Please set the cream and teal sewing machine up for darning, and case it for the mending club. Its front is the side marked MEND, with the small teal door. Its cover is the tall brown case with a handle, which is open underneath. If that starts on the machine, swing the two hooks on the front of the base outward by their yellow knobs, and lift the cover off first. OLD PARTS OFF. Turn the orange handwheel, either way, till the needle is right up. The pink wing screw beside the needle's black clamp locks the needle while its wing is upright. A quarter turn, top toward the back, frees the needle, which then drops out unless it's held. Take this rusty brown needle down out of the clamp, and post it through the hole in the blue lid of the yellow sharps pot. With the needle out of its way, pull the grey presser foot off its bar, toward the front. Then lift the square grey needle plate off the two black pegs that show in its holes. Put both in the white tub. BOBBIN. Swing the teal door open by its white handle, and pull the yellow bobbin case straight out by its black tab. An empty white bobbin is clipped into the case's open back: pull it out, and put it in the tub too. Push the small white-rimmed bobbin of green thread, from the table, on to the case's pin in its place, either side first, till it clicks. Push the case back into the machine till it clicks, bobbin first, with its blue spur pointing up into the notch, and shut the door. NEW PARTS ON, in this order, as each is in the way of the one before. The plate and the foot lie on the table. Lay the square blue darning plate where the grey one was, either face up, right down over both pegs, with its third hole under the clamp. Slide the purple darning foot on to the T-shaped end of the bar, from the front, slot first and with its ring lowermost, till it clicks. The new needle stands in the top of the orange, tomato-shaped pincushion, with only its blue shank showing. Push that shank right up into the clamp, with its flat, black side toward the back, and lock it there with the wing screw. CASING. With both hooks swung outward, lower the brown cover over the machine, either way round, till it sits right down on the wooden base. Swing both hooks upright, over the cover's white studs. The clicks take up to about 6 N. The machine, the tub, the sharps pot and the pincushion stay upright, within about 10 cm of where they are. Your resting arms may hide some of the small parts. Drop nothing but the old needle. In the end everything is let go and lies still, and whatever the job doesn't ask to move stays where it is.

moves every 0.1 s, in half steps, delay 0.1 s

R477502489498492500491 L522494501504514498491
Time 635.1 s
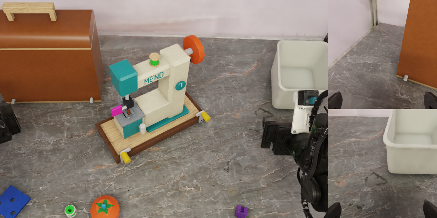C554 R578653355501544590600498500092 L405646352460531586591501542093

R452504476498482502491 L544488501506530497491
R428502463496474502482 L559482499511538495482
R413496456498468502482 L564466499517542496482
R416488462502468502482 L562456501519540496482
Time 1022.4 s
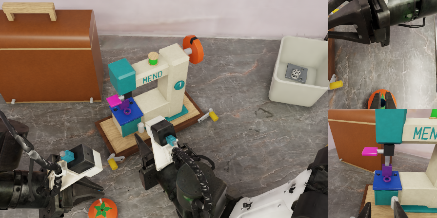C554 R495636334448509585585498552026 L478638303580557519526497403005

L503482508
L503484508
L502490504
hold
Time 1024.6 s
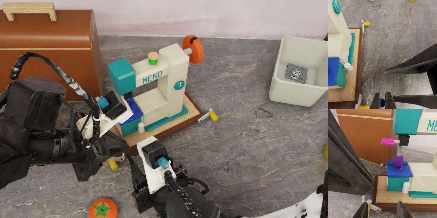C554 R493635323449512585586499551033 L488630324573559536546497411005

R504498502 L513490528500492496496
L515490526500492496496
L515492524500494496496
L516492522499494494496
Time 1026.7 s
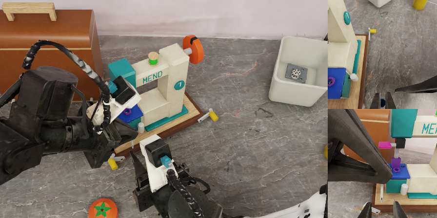C554 R494637324450512586586499551021 L491628329573557538550495413005

R480490516499498506494
R478488520501498506500
R479488522499498506500
R482494520
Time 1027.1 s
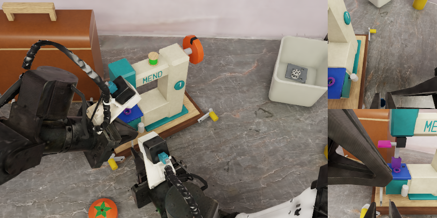C554 R493637326450512586586500550016 L491628329573557538550495413005

R484494520
R484496514
R487496511
R487496507
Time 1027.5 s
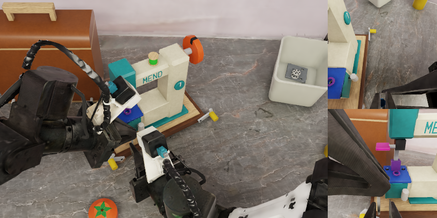C554 R492637328450511586586501551016 L491628329573557538550495413005

R487496505
R487496505
R487496505
R489496505
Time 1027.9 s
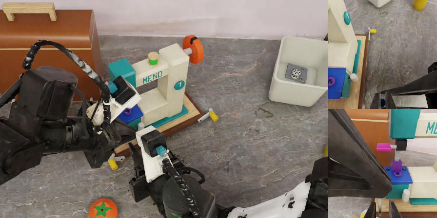C554 R491636328449511585586501551016 L491628329573557538550495413005

R496500504
hold
R500506500
R500504500
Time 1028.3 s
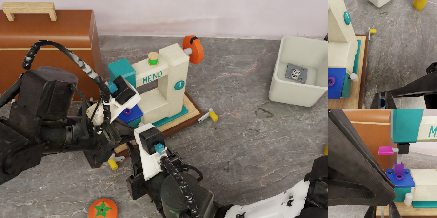C554 R490636329449511585586502551016 L491628329573557539550495413005

hold
hold
hold
hold
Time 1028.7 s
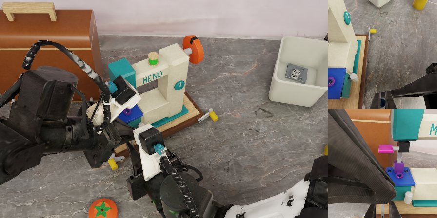C554 R490636329449511585586502552016 L491628329573557538550495413005

hold
R500500500500502502494
R500500500500502502494
R500500500500500502492
R500498498502500502494
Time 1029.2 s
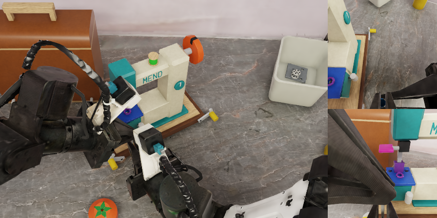C554 R490636329449512585586502551006 L491629329573557538550495413005

R500496498502500502495
hold
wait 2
R500498500502500500504
hold
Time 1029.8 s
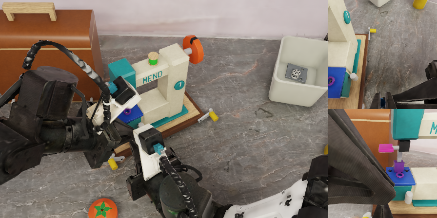C554 R490637329449511585586502551002 L491629329573557538550495413005

hold
hold
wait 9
R502498500500500500490 L500500500500500500514
L500500500500500500514
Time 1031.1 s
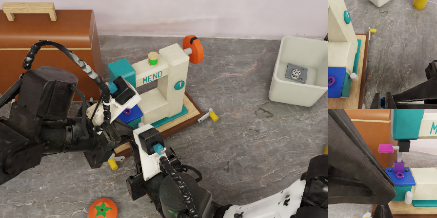C554 R490636329449511585586502551002 L491629329573557539550495413011

L500500500500500500511
hold
R500506498
R500506498
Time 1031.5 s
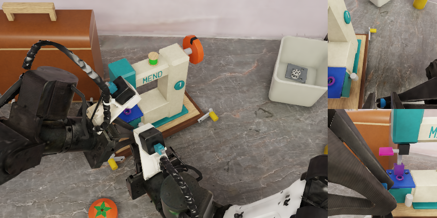C554 R490635329449510585586502551002 L491629329573557538550495413017

R502506498 L484494484496502500500
R502506498 L469488468490502501500
R502506498 L458476467486500498500
R502504498 L453466472485498492500
L459468489479490489510
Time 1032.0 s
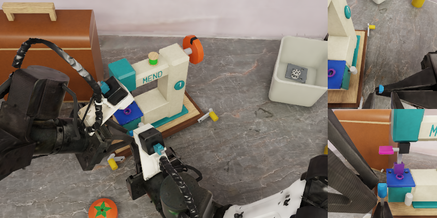C554 R490636329449511585586501551002 L486626326573558537551491414017

L465474504474484485510
L471474509470474482506
L473474509468466480500
R503510508495498495498 L477476507468462480500
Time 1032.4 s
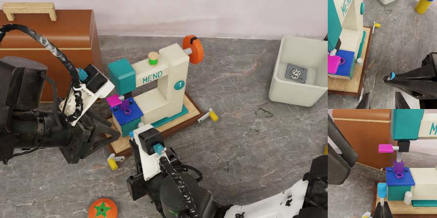C554 R490636329449511585586501551002 L481624328572559537559477423027

R508522517487496488498 L479470510470458478500
R513520530486496486498 L486466516473458475500
R516514538484496486498 L489464523475458473500
R511504540487496490498 L496460532475460469500
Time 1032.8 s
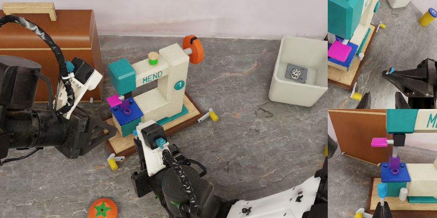C554 R494639332450520584586499551002 L480623328571558540568459440027

R506496539489496493498 L503454541480464465500
R500490536491496495498 L509452543485470458500
R498488536492496497498 L513458544487476454500
R491486539 L511472527488482450500
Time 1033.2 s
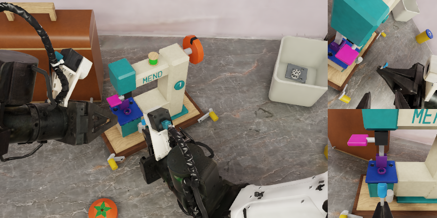C554 R497639339451527583586499551002 L481618333574549546567440457027

R487486543500496502498 L509486511488486450500
R484488547502498502498 L501502492488490450500
R482498546 L498496486492492451500
R484508534 L494486481498492451500
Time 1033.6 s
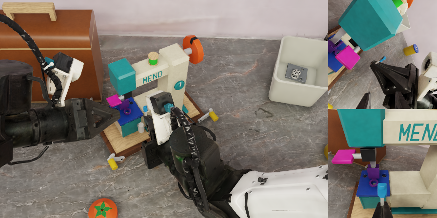C554 R497636345452525584587501550002 L481623332579541547558424469027

R488512521 L494474481501494454500
R487508511 L494472483503494454500
R487504509 L491472487503494456500
R489504509 L491472491501496458500
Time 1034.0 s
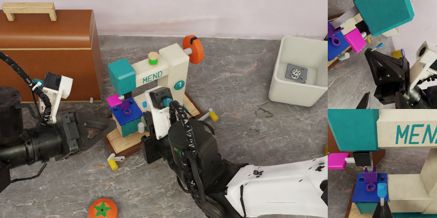C554 R497637346451526583586501550002 L480625329583527549543413476027

R489504509 L491470495501496460500
R491504509 L491468505501498460500
R495502505 L491476511498498462500
R498498504 L491478521496500463500
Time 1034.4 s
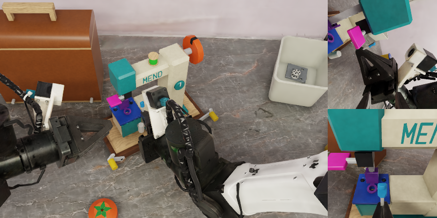C554 R495638347451527583586500551002 L479625330586514550526405482027

R500496502 L491476525496500465500
R500496502 L492476535496500467500
L491480543494500467500
L490484547495502471500
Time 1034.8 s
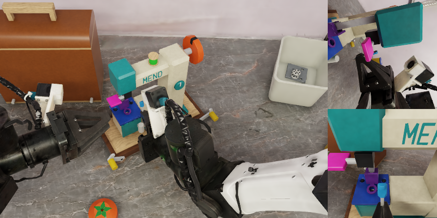C554 R495638347451527583586500551002 L478627335586507550514401491027

L491478545499502474500
L492472537505502478500
L493474525504500484500
L494482519503500488500
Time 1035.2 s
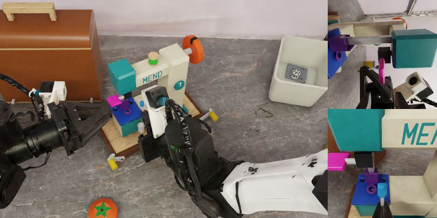C554 R495638347451527583586500551002 L478628341587502550504400497027

L492488517503498490500
L492496517501498492500
L492498517499498494500
L492496517
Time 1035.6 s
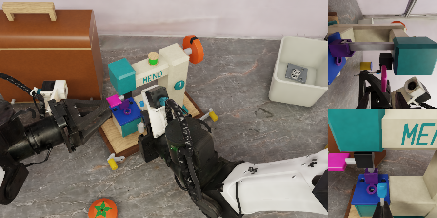C554 R495638347451526583586500551002 L477629343587501550500400500027

L492494517500498496500
L492494513
L493492509
L493492507
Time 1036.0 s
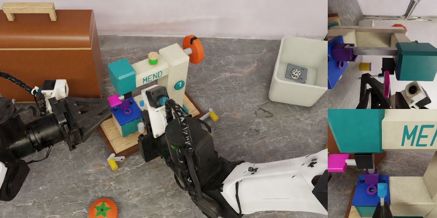C554 R495638347451526583586500551002 L477629345587500550499400502027

L493492507
L493494505
L498496502
hold
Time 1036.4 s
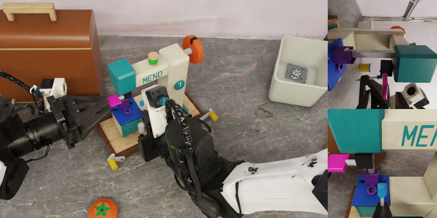C554 R495638347451526583586500551002 L476629345586499551499400500027

hold
hold
hold
hold
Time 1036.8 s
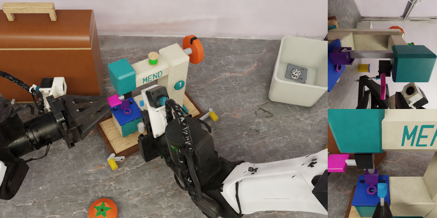C554 R495638347451526583586500551002 L476628345586499551499400500027

hold
R493502507
R488502513
R484504520502500502498
R485502522
R486502520
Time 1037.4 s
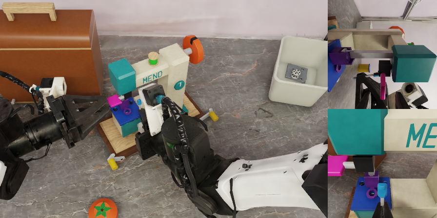C554 R493640350451526583586500551002 L476628345586499551499400500027

R488500519
R488494513
R491496511
R491498511
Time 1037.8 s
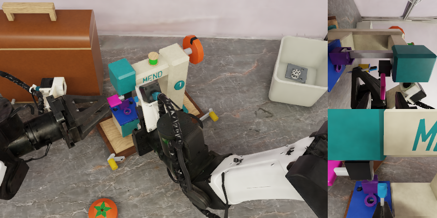C554 R492640352451526583586500551002 L476628345586499551499400500027

R488498515
R488500517
R493498511
R495498505
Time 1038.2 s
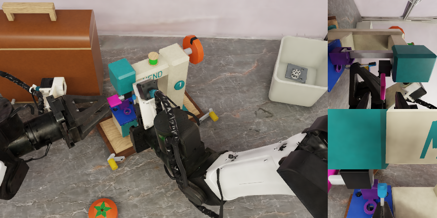C554 R491641354451526583586500551002 L476628345586499551499400500027

R498496502
R498496500
R498496502
R498496502
R498496502
R498496500
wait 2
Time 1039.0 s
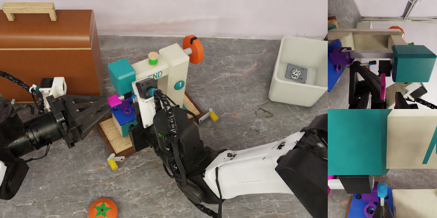C554 R490640355450525583586501551002 L476628345586499551499400500027

hold
R496500498500502498498
R492500497
R489500495
R489504493
R485508488
R482508484
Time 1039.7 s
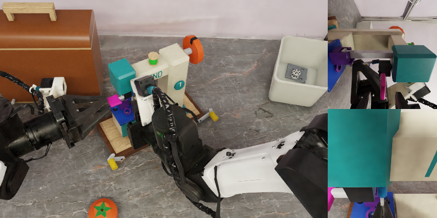C554 R489639355450524584586501551002 L476628345586499551499400500027

R486510486
R487508486
R487508486
R487508486
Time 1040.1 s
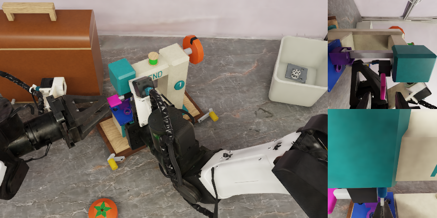C554 R489639355452524585587500549002 L476628345586499551499400500027

R486508486
R486508486
R489508487
R487508486496494500498
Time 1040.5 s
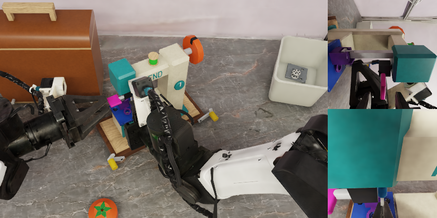C554 R488639354453524585587499549002 L476628345586499551499400500027

R493506493
R505506505
R511504507
R511502509
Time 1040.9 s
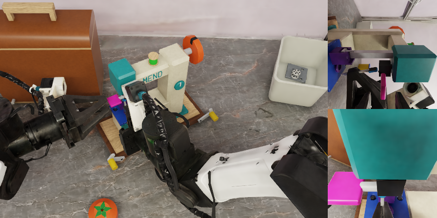C554 R486640352450525583585500552002 L476628345586499551499400500027

R509502507
R509502505
R507502505
R504502502
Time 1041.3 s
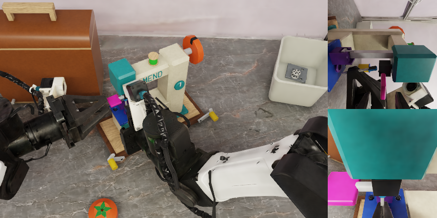C554 R486640353450525583586500551002 L476628345586499551499400500027

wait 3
R500492502505500505498
R498482504511500509498
R498480504515500510498
R500478504517500510498
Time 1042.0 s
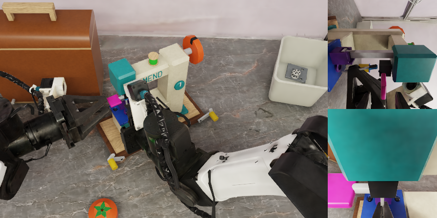C554 R486639353450523584586501551002 L476629345586499551499400500027

R502480502517500510498
R502480502519500510498
R502478502519500510498
R502476502519502510498
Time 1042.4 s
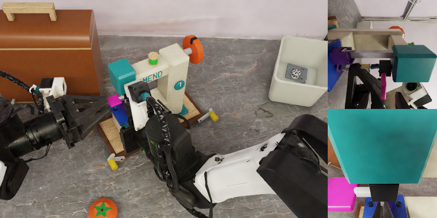C554 R485639354449517584586502551002 L476629345586499551499400500027

R504476502519502510498
R504476502519502508498
R506474503517502508498
R506474501515502506498
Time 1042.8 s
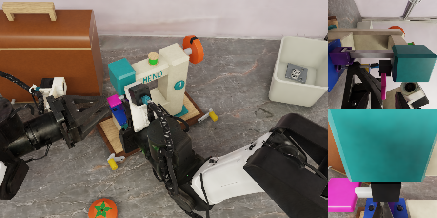C554 R485639354448512585586501552002 L476629345586499551499400500027

R506472501513502506498
R506470501513502506498
R506470501513502506498
R506470499513502506498
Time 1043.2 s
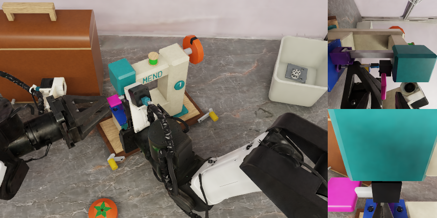C554 R485639355448511585586500552002 L476629345586499551499400500027

R506470499511502507498
R506470499511502507498
R506470499511502507498
R506470501511502507498
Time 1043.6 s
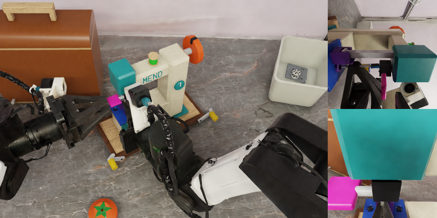C554 R485639354448510585585499552002 L476629345586499551499400500027

R504470502509502507498
R500474502507502507498
R498476502505500507498
R500490502
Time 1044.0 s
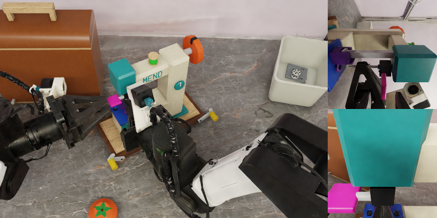C554 R486636354449505586586500551002 L476629345586499551499400500027

R500496502
R500496502
R500496500
R500496502
R500496502
R500496502
R500496502
R498496500
R500496500
R500496502
R500496502 L505502505500498500500
L511504509500498502500
R498496500 L513504512498496504500
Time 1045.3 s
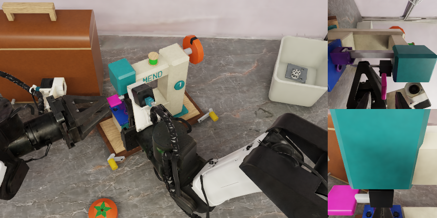C554 R486636355449505586586500551002 L477629346586499551499400500027

R498496500 L516498514500498502500
R498496500 L516490516
R498496500 L518482518508500501500
R498496500 L518482516508502499500
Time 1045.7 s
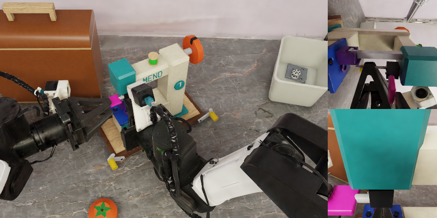C554 R486636355449506586586500551002 L479631346586502552500400503027

L513484514508502499500
L507486511506500499500
L505482511508500499500
R498496500 L503482510508500499500
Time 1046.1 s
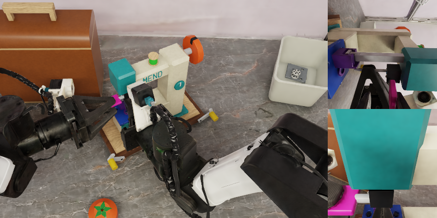C554 R486636355449506586586500551002 L480631347586502551501400502027

L503482510508500499500
L503482510506500499500
L503484508506500499500
L502488504
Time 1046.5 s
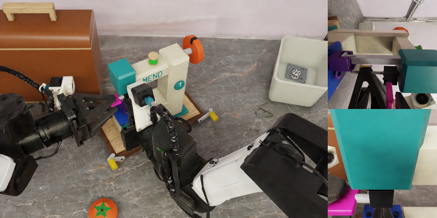C554 R486636355449506586586500551002 L481629348586500551500400500027

L500494500
L500496500
L500496500
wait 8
L500496498502500500491
L500498498502500500491
L500498500502500500484
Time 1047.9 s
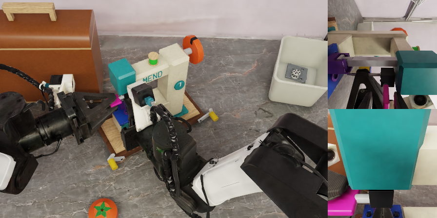C554 R486636355449506586586500551002 L481629348586500551500400500016

L500498500500500500486
L500498498500500500489
L500504498498500500494
L500502498498500500495
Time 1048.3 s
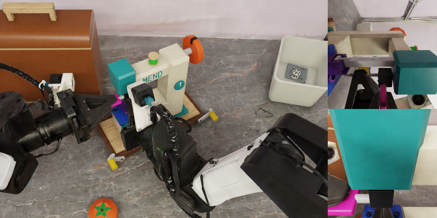C554 R486636355449506586586500551002 L481628348586499551500400498006

L500502498498500500495
L500502498537498525494
L500504498577498547494
L500504498609496567494
L500504498626496575494
L500504498635496582494
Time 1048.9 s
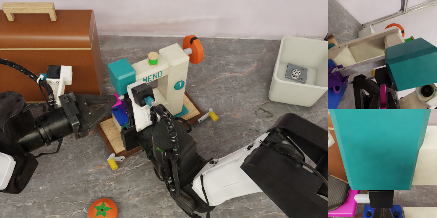C554 R486636355449506586586500551002 L481628348586499551528417451006

L500504498639496585494
L500504498641496585494
L500506498641496585494
L500506500603496562494
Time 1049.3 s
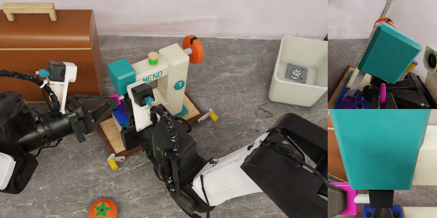C554 R486636355449506586586500551002 L481628348586499550548472417006

L500506500564498540494
L500506500532498522520
L500506500515498512520
L498506500505498507516
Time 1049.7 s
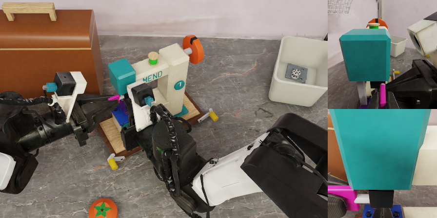C554 R486636355449506586586500551002 L481628348586499550550504414024

L498506500
L498506500
hold
L491500491498502498500
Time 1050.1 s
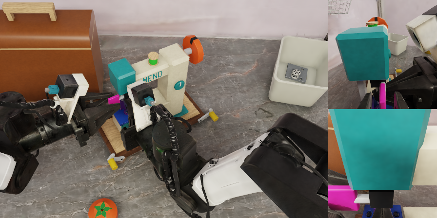C554 R486636355449506586586500551002 L481629348586500551551505414024

L484498486
L482498480
L482494482
L484492484
